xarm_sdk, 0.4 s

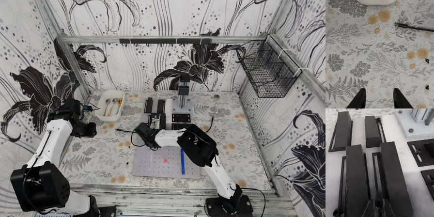R 430 -4 48, 82 -21 -53, -27 -96 -4, 9. L 334 328 176, 34 -4 -94, -12 -99 0, 38. Camera -128 -11 869, 65 -3 -76, -7 -100 -2
right.set_servo_cartesian([430.4, -3.7, 47.9, -176.0, -57.7, -19.1])
right.set_gripper_position(80)
left.set_servo_cartesian([334.3, 328.2, 175.8, -179.9, -20.0, -6.8])
left.set_gripper_position(354)

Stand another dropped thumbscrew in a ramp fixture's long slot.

right.set_servo_cartesian([432.6, -5.8, 44.1, -177.3, -59.4, -18.4])
right.set_gripper_position(45)
left.set_servo_cartesian([334.1, 328.1, 175.9, -180.0, -20.0, -6.8])
left.set_gripper_position(356)
